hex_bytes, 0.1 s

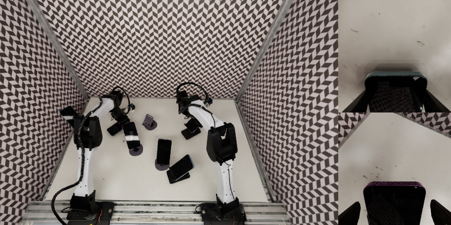R 197 724 555, 57 75 33, 51 -1 -86, 98. L -294 849 599, 8 99 10, 71 1 -71, 71. Camera 869, 1 78 63, 100 -1 0

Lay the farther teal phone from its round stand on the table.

80080080080080080001A8037FA7FE800800800655
